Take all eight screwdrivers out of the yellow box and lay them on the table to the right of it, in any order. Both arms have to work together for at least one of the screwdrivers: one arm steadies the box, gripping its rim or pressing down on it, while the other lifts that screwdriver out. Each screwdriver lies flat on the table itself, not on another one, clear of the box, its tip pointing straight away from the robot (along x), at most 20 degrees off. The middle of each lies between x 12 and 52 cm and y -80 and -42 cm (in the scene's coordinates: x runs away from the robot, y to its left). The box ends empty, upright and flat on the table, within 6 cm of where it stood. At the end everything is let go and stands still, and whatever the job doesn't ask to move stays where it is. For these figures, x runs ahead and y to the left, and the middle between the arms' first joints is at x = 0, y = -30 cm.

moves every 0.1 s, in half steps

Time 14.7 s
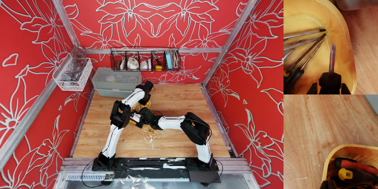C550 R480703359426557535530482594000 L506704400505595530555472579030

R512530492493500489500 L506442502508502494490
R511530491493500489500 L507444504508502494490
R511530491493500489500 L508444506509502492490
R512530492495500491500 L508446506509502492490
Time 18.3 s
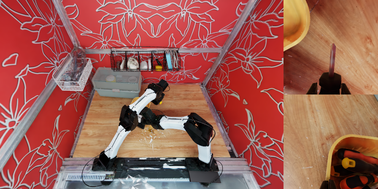C550 R485703356430564531529486595000 L533691393517592534564463567030

R564456489497514500500 L513502490
R573448491500520506500 L516498490500500497490
R572446498504526508540 L516498490
R565438507507530514540 L515498492500500497490
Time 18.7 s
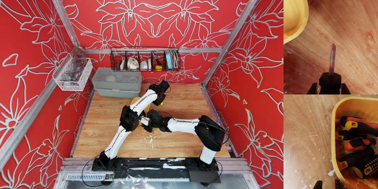C550 R501706349438573530535491593026 L535691391518592534565463566030

R558428512510532516540 L514496493
R555424515510536519522 L515496492500500497490
R557424516511536517515 L516496490
R558430518511536517500 L517496489500502497490
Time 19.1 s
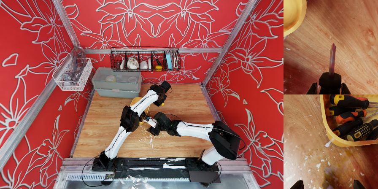C550 R515704345445575536549494587060 L537691390519592533566463565030

R561432517511538517500 L517498489
R562436516510538516500 L516496490
R562438513510538516500 L516498490501500496490
R564438514508538515500 L516498487
